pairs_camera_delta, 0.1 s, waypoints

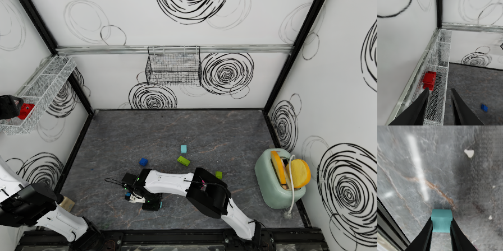R -148 351 828, 3 65 76, 9 -76 65, 31. L -591 -77 622, -12 -36 92, 99 -13 8, 43. Camera 881, 1 -64 -77

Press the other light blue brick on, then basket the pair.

R: position x=+0 y=-49 z=-11 rotation rx=+1.3 ry=-1.6 rz=+7.1 grip=-31 | L: position x=+60 y=+8 z=-6 rotation rx=-0.4 ry=-1.1 rz=+0.3 grip=+13
